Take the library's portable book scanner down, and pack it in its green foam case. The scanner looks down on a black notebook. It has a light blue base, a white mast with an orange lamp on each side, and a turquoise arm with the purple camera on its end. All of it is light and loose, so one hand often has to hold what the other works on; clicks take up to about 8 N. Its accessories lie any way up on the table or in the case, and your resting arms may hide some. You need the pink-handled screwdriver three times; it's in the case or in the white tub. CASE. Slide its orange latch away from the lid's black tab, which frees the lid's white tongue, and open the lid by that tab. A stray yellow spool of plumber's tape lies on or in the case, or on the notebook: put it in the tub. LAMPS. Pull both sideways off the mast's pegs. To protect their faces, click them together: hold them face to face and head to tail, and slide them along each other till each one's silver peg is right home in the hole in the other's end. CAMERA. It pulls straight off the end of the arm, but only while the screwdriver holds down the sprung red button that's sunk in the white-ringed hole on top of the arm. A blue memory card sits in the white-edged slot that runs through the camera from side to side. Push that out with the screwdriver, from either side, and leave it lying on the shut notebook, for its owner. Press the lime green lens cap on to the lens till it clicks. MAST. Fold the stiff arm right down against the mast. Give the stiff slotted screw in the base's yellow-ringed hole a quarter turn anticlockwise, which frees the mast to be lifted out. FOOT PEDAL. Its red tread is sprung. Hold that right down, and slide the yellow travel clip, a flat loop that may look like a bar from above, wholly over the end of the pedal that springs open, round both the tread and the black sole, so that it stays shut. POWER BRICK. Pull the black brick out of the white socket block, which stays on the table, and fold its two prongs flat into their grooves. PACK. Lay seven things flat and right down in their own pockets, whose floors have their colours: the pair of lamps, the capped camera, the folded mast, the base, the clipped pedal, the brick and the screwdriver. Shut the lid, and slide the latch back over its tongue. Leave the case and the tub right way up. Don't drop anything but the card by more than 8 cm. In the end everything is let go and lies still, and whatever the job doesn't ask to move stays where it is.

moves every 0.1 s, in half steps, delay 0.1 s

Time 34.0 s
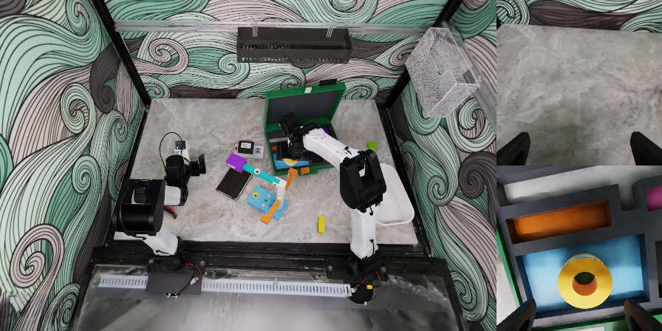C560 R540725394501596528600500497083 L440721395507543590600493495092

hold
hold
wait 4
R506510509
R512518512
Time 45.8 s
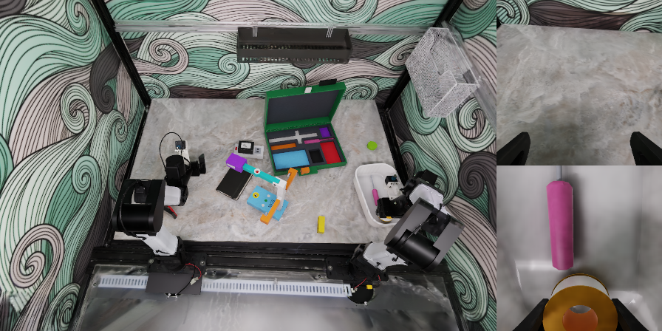C560 R623733336502599514600499496057 L440721395507543590600493495092

R499508492
R499504494
hold
hold
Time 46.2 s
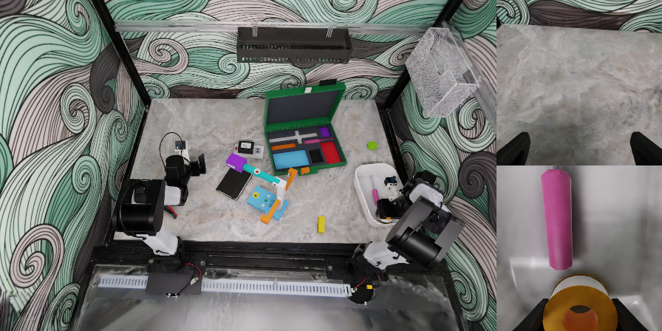C560 R623734335502599511600499496057 L440721395507543590600493495092

hold
R498500498500500500514 L506472491500510502493
R498500498500500500513 L512444479499520504493
R500500498500500500510 L519418472501528506500
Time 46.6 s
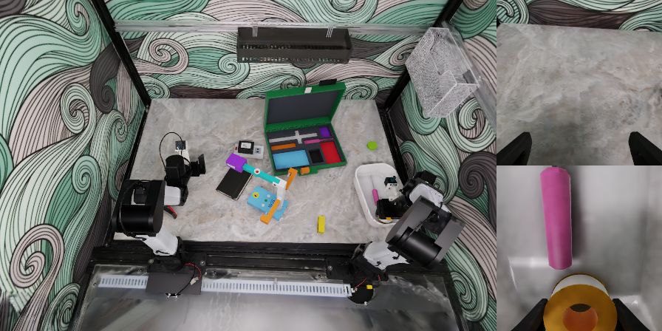C560 R623734335502599511600499496064 L440720395509544590600493494088

L516434477501524504500
R499452504 L527432469495534505500
R496404509 L537428457487544508500
R503366526510494498500 L545402447490552510500
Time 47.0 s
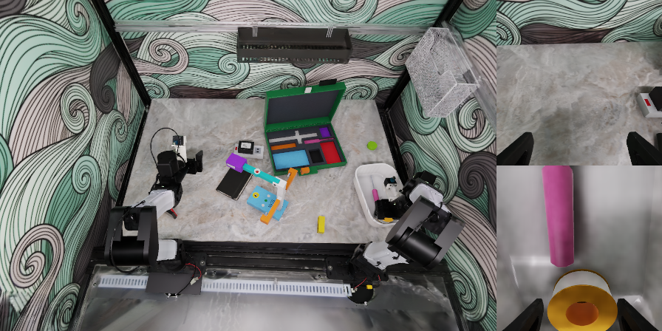C560 R623732334501600509600500496069 L442706391518541589598496482086

R507350539518490497500 L554388443492558510500
R501374547523480502500 L559410436486562511490
R494398554527472505500 L560432430480562512490
R491414563532466506500 L565440425479564510493
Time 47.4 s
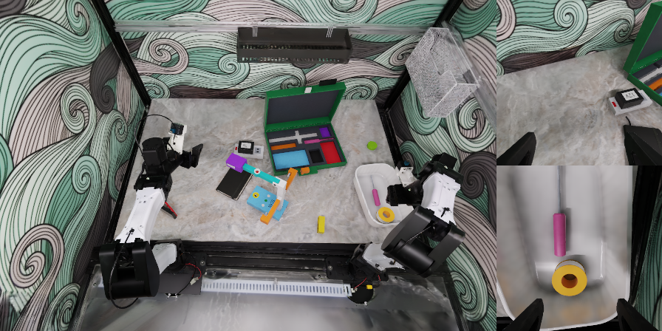C560 R627711341505598519600495500069 L448684386537540584591502458079

R493418571538462505500 L569438422483564509500
R490420575541458502500 L571438422487564508500
R484424578543456502500 L569440424487564508500
R477428575543456500500 L572450426487562507488
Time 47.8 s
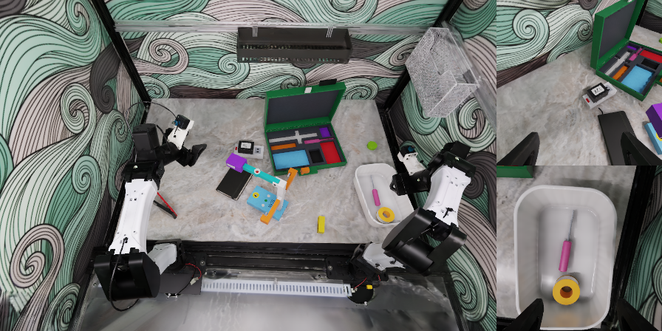C560 R626699350500594535598494517069 L456671378556546569576506435075

R477430575542456498500 L572456426485562507488
R475432574544456496492 L573462423487562505493
R474432576548454495492 L574462425487562505500
R467432575550454495495 L574470425489562504500
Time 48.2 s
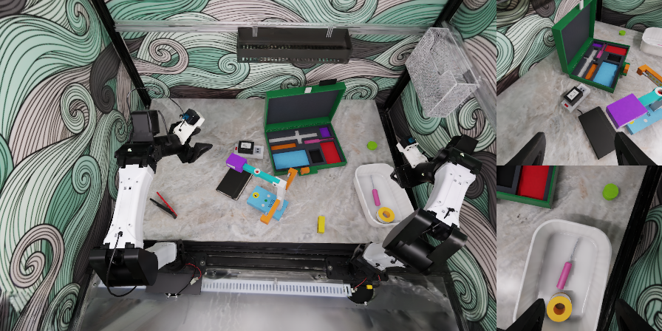C560 R624692358493587548594490533064 L466661372570551550554508416063

R463432574550452493500 L574476425489562504500
R460432570549452491500 L574486427489560504489
R457430565551452490500 L574490429489560504489
R452432558551452490500 L577498431488558502494
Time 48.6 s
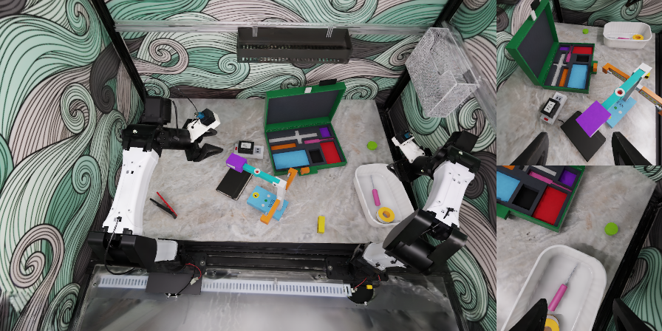C560 R620687365483578560586481548062 L477657365579556527527509404055

R447434553553452490500 L577504433488558502500
R439438544551450490500 L577514435488556502500
R433444535551450490500 L576520441490554502500
R448450526541462492500 L552514454492540500500
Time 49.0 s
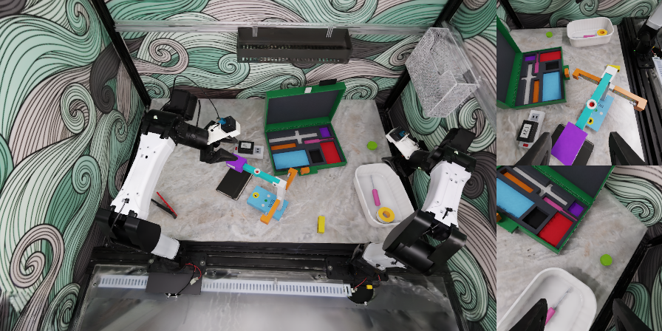C560 R614682371472567569574469560062 L490659358580560502498507400052

R449454522539464493494 L549520458491536498500
R446454518539464493494 L555524459491538498500
R448460516535466493500 L554524463491534498500
R445460512535466493500 L559534465491536498500
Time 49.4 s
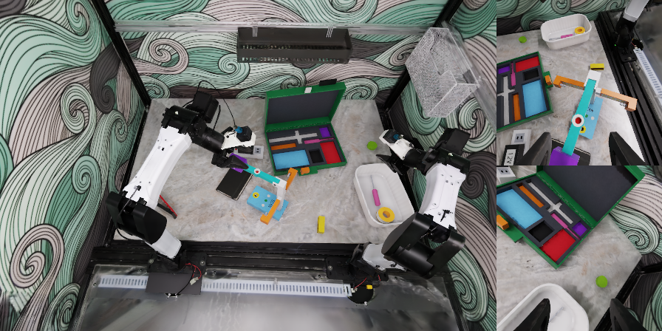C560 R608680373464559572563459566056 L499665353577562486478505403052

R447460510537468493500 L557540469491534498500
R442462507537466493500 L562546470493534497500
R454464506532472496500 L547530477493526495500
R456464506532472496500 L543532480495524495500
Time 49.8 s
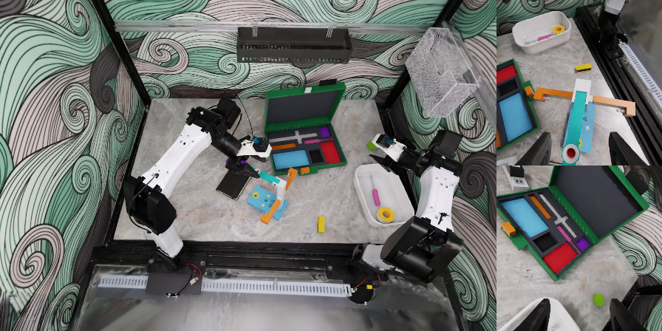C560 R601679373456552573553450568056 L508673350572564472462502408052

R454466503532472496500 L543540482495524495500
R443470498532468496500 L554554482493526495500
R451468499530472496500 L545546481491522496500
R442468495534468496500 L527524483491514496500
